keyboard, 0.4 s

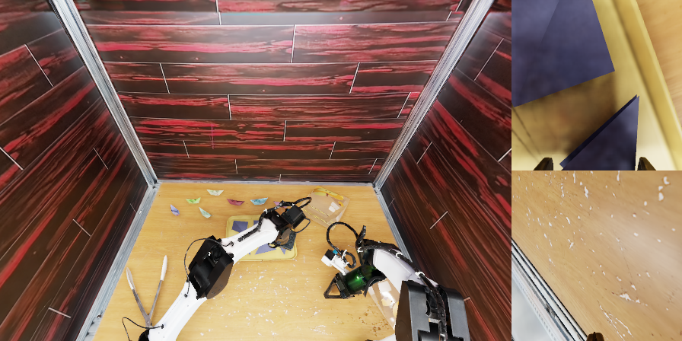R 226 806 227, -69 70 -17, 66 71 24, 0. L 98 858 440, 12 95 28, 93 -2 -36, 47. Camera 888, -1 71 70, 100 1 0

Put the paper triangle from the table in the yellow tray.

L> a1 f7 s1 j1 x10
